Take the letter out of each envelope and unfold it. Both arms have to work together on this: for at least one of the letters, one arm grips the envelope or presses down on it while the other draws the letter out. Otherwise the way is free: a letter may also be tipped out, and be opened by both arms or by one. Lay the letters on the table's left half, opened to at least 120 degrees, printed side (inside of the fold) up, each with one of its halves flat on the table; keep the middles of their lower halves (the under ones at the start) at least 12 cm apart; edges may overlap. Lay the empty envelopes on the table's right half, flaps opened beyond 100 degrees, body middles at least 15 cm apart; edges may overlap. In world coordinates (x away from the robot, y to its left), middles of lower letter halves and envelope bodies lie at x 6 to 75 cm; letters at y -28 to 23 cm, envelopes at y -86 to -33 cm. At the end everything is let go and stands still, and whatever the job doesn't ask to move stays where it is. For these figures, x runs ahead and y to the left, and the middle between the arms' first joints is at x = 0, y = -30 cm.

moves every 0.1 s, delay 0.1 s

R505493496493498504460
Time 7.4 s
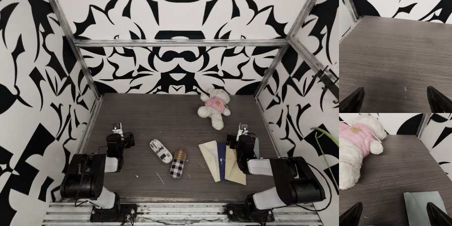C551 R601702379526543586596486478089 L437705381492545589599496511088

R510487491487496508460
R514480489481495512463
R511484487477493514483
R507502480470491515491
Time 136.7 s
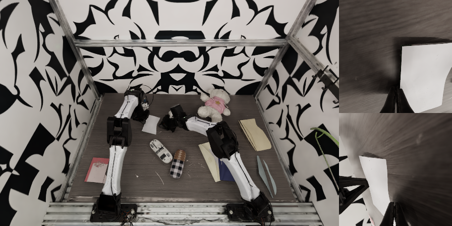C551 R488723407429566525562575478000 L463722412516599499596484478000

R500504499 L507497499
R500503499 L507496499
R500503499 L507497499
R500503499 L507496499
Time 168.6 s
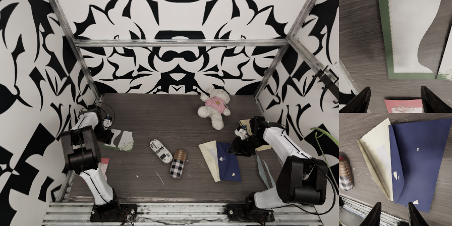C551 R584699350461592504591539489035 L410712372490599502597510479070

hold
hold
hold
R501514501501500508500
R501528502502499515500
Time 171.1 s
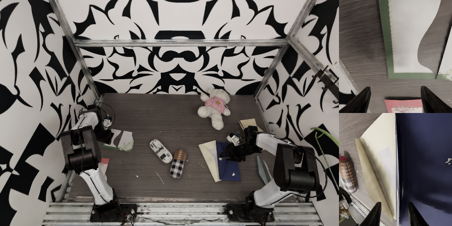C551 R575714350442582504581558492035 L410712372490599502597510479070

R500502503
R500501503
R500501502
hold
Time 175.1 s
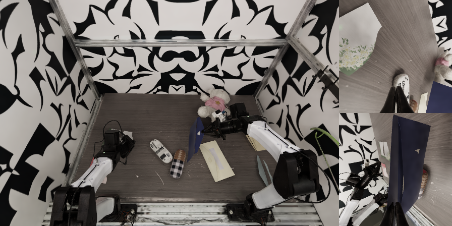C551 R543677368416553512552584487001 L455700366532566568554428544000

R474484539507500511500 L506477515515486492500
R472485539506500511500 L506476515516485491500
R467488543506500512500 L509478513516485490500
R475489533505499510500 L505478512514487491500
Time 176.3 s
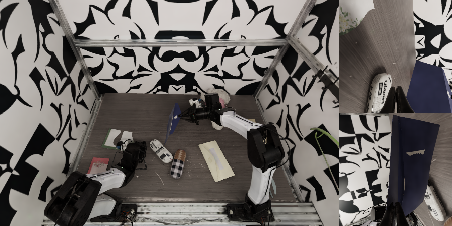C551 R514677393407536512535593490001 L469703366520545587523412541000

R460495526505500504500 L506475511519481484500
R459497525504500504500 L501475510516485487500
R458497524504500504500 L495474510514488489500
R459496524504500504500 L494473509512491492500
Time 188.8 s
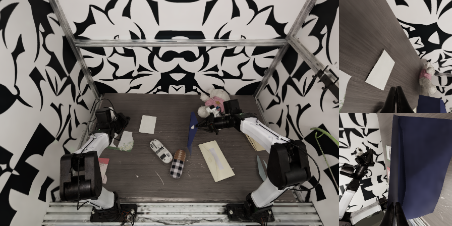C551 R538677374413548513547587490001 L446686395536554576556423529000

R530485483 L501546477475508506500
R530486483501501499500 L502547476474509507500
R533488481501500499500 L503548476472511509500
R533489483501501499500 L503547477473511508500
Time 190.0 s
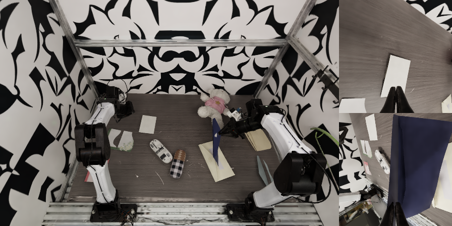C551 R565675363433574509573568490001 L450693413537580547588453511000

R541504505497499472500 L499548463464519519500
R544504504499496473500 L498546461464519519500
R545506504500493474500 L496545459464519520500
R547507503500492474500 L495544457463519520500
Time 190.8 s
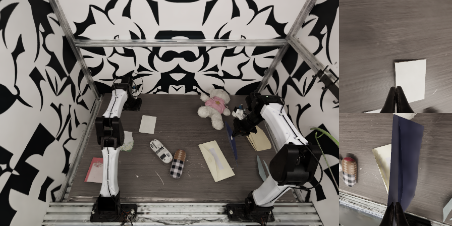C551 R584680364476597499597524506001 L454702422522595523597480487000

R537502506504492474500 L490525451475500505500
R534502506505492474500 L491525452476500505500
R530502505506492473500 L492524455477500504500
R529500505508493473500 L495521459479500503500
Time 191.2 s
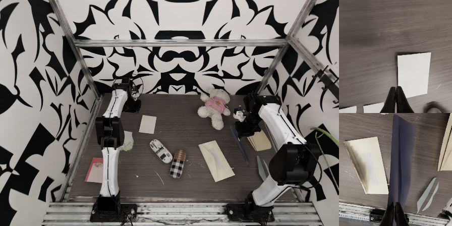C551 R592683363499600497598501520001 L453704418519597517598483487000

R527496507511494473500 L497514466483499501500
R525493509513494474500 L498507472487499500500
R518502509514497473500 L499502479490499500500
R511512510514499473500 L499498485493499500500
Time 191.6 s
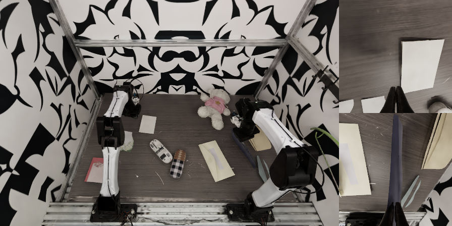C551 R596686361523597502592478533001 L452709412517598506598484489000

R501519509515503476500 L499497491496499500500
R494521509516506480500 L499496496
R496510513516509486500 L500496500
R492510512516510489500 L500496502
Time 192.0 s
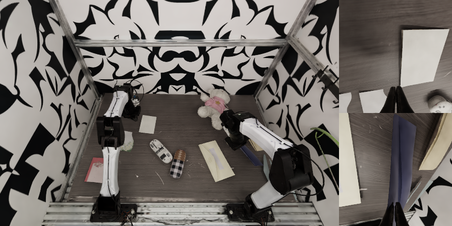C551 R592695358543590508581457541001 L452709408517599500598483490000

R487513510515511490500 L500497503
R487514506513510492500 L500497503
R488519505512510493500 L500499502
R492520507512510494500 L500499502
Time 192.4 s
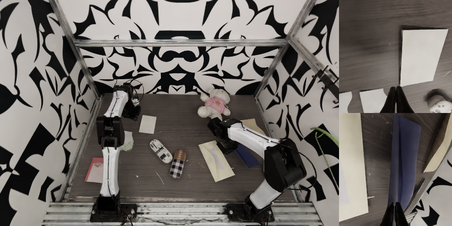C551 R586701357551585513577448538001 L452708409517599501598483490000

R493518507512510495500
R495517508511509495500
R497513510512509496500
R499512510511508496500
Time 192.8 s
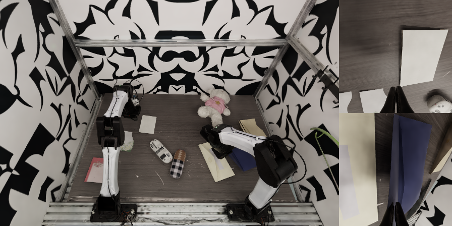C551 R582709356555582514574443536001 L452708409517599501598483490000

R500510510510508497500
R501506510510507498500
R502504511509507498500
R503504510509507498500
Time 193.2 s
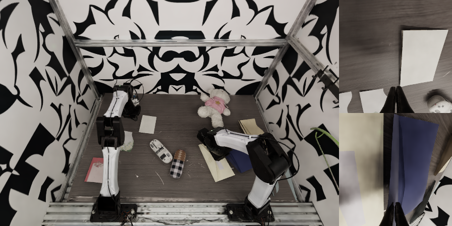C551 R580713356557580515574441533001 L452708409517599501598483490000

R503506510508506498500
R503506509507506499500
R503508508506506499500
R503507507505506500500
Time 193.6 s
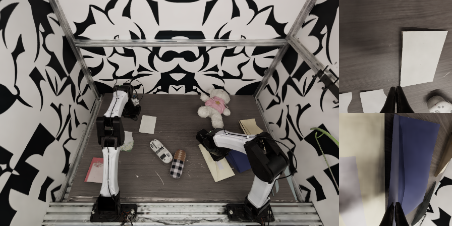C551 R580714356558579518573439531001 L452708409517599501598483490000

R504506505504506500500
R503504504503506500500
R503504503503505500500
R503504503503505500500
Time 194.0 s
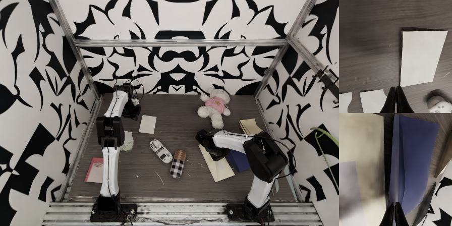C551 R580715357559579519573438530001 L452708409517599501598483490000

R504504503503505500500
R504503503502505500500
R503502501501504500500
R502501501
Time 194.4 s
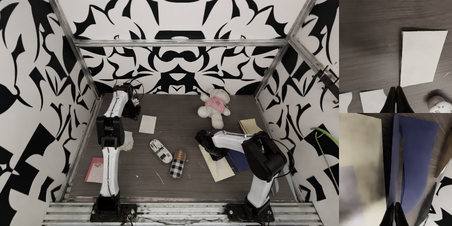C551 R580716358560578520573437527000 L452708409517599501598483490000

hold
hold
hold
hold
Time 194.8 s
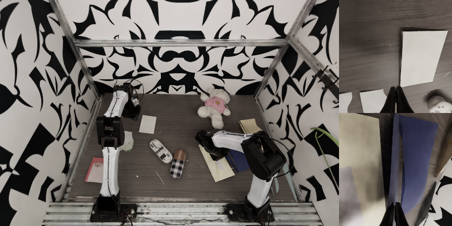C551 R580716358560577519573437526001 L452708409517599501598483490000

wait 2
R500500500500501501514
R500500500500501501514
R501499501500501501511
R500496502
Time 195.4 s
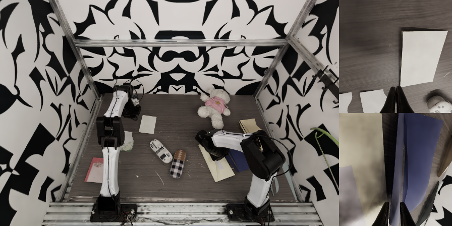C551 R580717357560579517574438526013 L452708409517599501598483490000

R500495503
R499495503
R494487500
R488479498
R480468498502500502500
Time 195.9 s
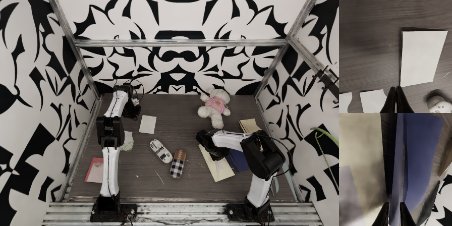C551 R581717357560579516574438526014 L452708409517599501598483490000

R472460499502500504500
R478466497501501504500
R479469500499502506500
R479471503497503507500
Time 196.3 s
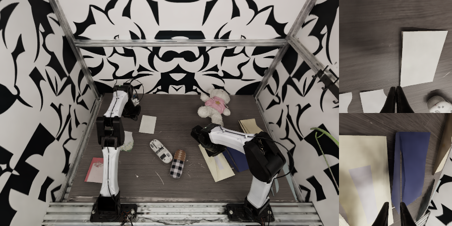C551 R573707359556580519577441523014 L452708409517599501598483490000

R472468510497503510500
R477476507497502508500
R476489506495502509500
R472498506493503511500
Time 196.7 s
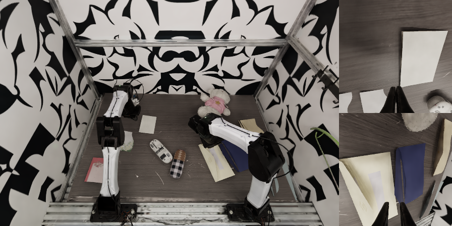C551 R565697364547586520584449519014 L452708409517599501598483490000

R473500507494503511500
R468500512495504516500
R466501512495505519500
R473503509496504515500
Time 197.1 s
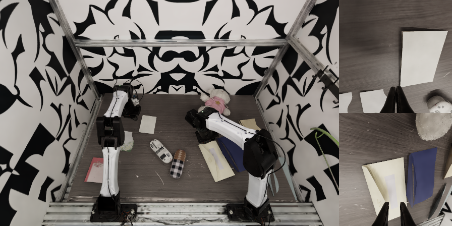C551 R556696368536592515590461518014 L452708409517599501598483490000

R471504512496504517500
R466504514497505520500
R458503522498506525500 L498503501
R454502524498506527500 L497506502499500500500
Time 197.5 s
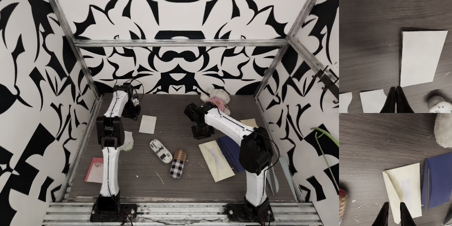C551 R548697372521597511596478514014 L452708409517599501598483490000

R452502525498506528500 L493517506498500500500
R450502526499506529500 L489529509496500500500
R449501526499507530500 L492540503493500500500
R448500527499507530500 L496543496492501500500
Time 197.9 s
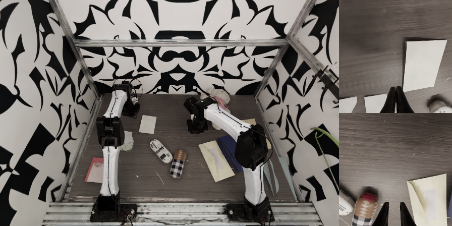C551 R537697379497600508600503507014 L450710413517598505598484492000

R446500529500507530500 L504533491493502500500
R445500530500506530500 L508524493496502500500
R458500523501504523500 L508519496497502500500
R458500524501504523500 L510515496497502500500
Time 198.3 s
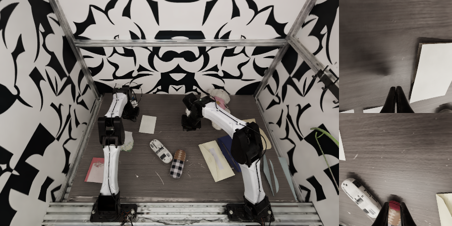C551 R525699385474596507596527498014 L448717412517599500598483493000

R457500526502505525500 L513512497
R463500523502504521500 L513512497
R460502525502504522500 L514512496
R457504527502504524500 L515512495
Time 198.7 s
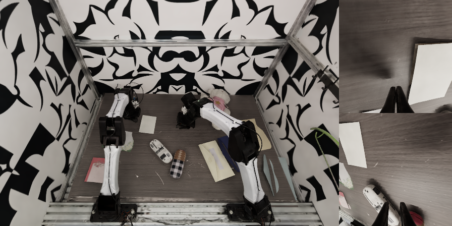C551 R515701390457590509590543493014 L451718412517599500598483492000

R463504524502503521500 L512513495
R460505525502503520500 L510513495
R458504526503503520500 L507511495
R458503526503502519500 L505510495
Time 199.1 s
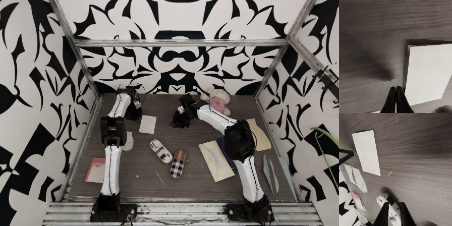C551 R507704396444582510581557487014 L453718413517599500598483491000

R456505527504501517500 L504510495
R454506527504501515500 L504510495
R451507527505500514500 L504510495
R458506518504499512500 L504509496
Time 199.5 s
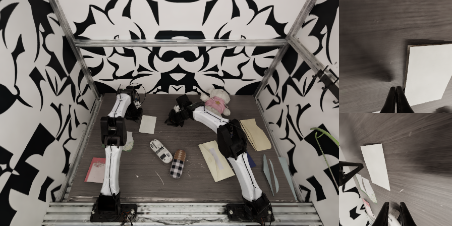C551 R498710404436575513573566482014 L453719412517599500598483492000

R464509512504498511500 L502508497
R471509508504498510500 L501506498
R473509509505498510500 L499505498
R476505507505498508500 L499502499
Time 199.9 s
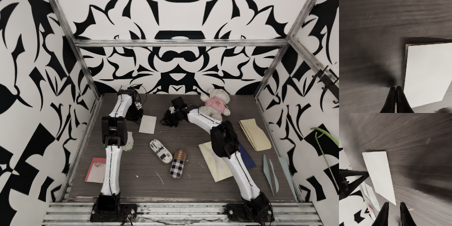C551 R491716407432572514569570480014 L454720411517599498598483491000

R478503506505498507500
R480501504505497506500
R481501504506497506500
R483503503506497505500
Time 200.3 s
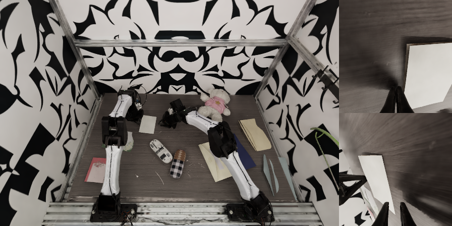C551 R489719408430570515567571479014 L454721411517599497598483491000

R484502502505497505500
R485504502505496505500
R486507501504496504500
R486508501504496504500
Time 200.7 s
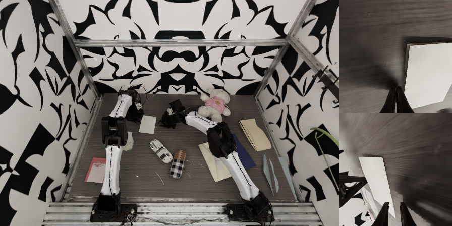C551 R488721409430569516566572480014 L454721411517599497598483491000

R487504500504496504500
R487502500504497504500
R488502500504497503500
R488502499504497503500
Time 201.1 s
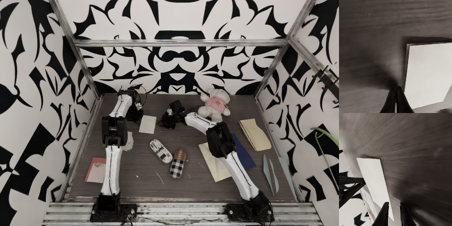C551 R487722409429569516566573480014 L454721411517599497598483491000

R488502499504497503500
R489502499504497503500
R490502499503497503500
R494503499502498502500
R498502499
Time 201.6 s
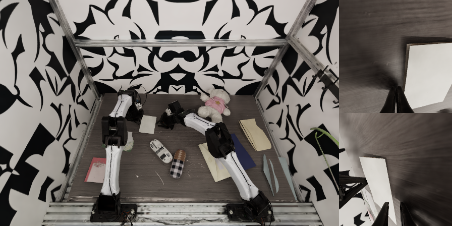C551 R485722409427566517564575484014 L454721411517599497598483491000

R500502499
R501503498
R501502498
R501502498
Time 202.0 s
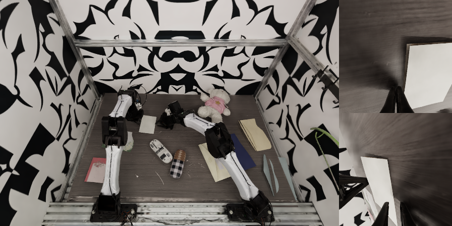C551 R484722409426566517564576485014 L454721411517599497598483491000

R501502498
R501502499
R502502499
R502503499
R502502499
R501502499
R501502499
R502502499
R502502499
R501502499
R501502499
R501502499
R502505499499500499487 L502500501
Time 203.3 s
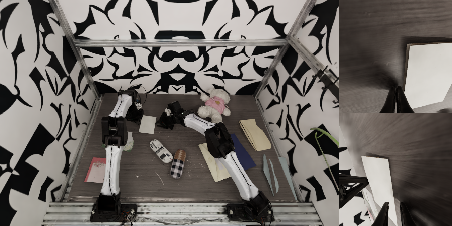C551 R484722409426565517564576486014 L454721411517599497598483491000

R502508498499500499487 L503500500
R501506500 L506500500
R500504501 L508500500
R500505501 L514500499
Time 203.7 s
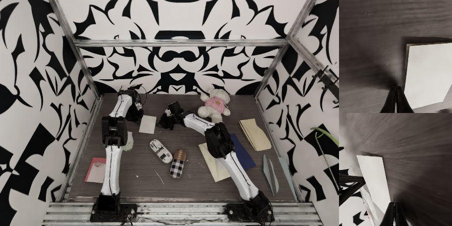C551 R484723408427566515565575484000 L454721411517599498598483491000

R501505502 L519500499
R501505501 L519500499
R501505501 L517499499
R501505501 L510499500
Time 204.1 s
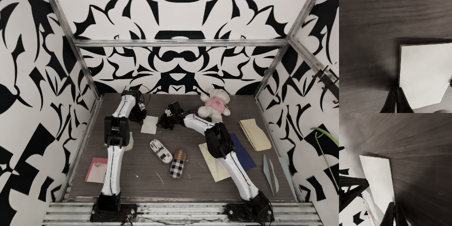C551 R484723408426566515564575484000 L459721411516599497598483490000

R501504501 L507499500
R501505501 L505497500501500492500
R501504501 L503496500502500484500
R501505501 L500494501502501477500
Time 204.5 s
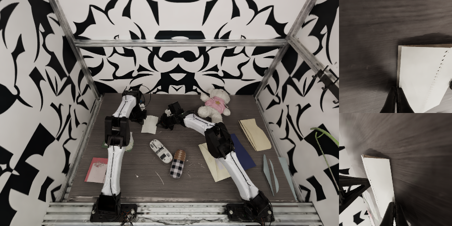C551 R484723408426566515564575485000 L460722411518598497598482492000

R501505501 L498493501502502473500
R501504501 L494492501502502473500
R502504500 L493493501502503475500
R502504500 L496496499501503479500
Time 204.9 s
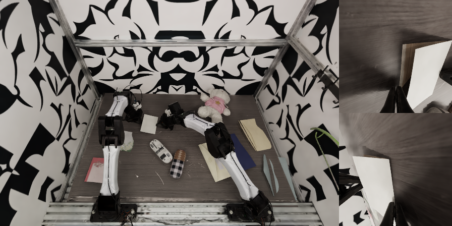C551 R484723408426565515563576485000 L457720411540592500591460493000

R502504500 L499499498500504480500
R502504500 L501499497500504479500
R502504500 L501497497501504480500
R502504500 L501497496500503483500
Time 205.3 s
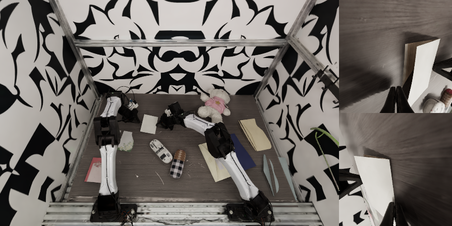C551 R484723409425565516563576486000 L454720412556583500582444491000

R502504500 L503497497500502485500
R502504500 L507500498500502489500
R502503500 L509503497500502492500
R502503500 L507503497499502494500
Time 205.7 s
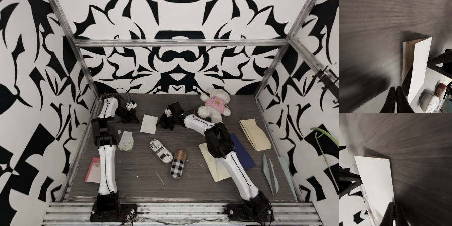C551 R484723409425565516563576486000 L454719412565576500576435490000

R502503500 L505503497499501496500
R502503500 L504503497499501496500
R502503500 L504503497499501497500
R502503500 L504503497499501497500
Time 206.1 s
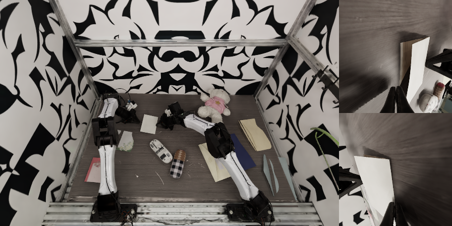C551 R484723409425565516563576486000 L455719412566575500574434489000

R502503500 L503504497499501497500
R502503500 L503504497
R502503500 L502504497
R502503500 L501504497
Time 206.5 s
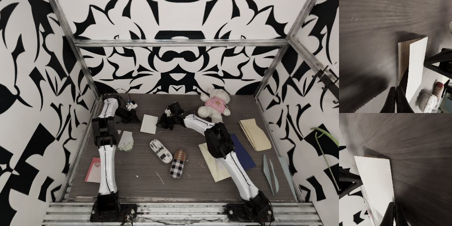C551 R484723409425565516563576486000 L455719412568573500573433489000

R502503500 L501502499
R502503500
R502503500
R502503500
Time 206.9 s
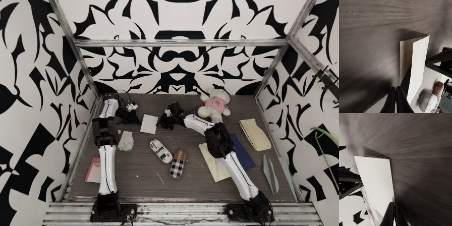C551 R484723409425565516563576486000 L455720411568573499572432489000

R502503500
R502503500 L508499500497500502500
R502503500 L517500499493500503500
R502503500 L526500499493499505500
R502503500 L534500496494499506500
R502502500 L534500494495499508500
